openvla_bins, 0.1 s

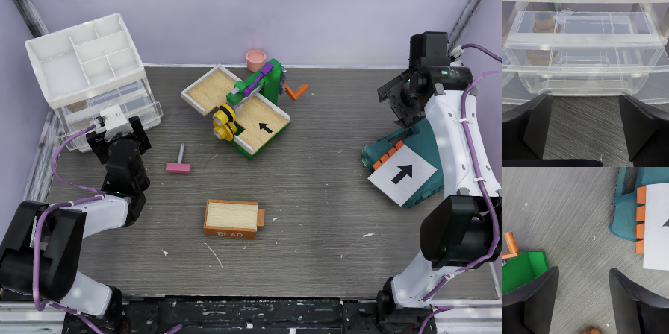R 317 -132 928, 18 -6 98, 56 83 -5, 50. L -317 -84 987, -43 -74 52, 90 -38 21, 66. Camera 980, 0 -49 -87

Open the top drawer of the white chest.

128 128 128 128 128 128 143 129 130 127 128 128 128 255
